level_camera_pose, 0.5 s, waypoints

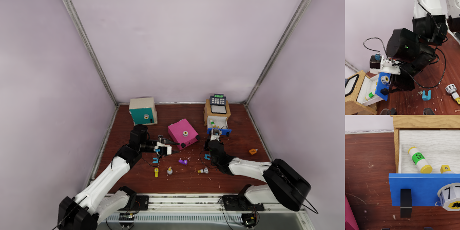R 234 761 449, 9 34 94, 100 1 -10, 27. L 9 594 300, 98 18 4, -7 57 -82, 30. Camera 873, -1 77 64, 100 2 0
R559690362509534594600501490027 L502649325598518504493557418030

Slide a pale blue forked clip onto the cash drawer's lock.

R559698357508557582595470511028 L502649325598518504493557418031
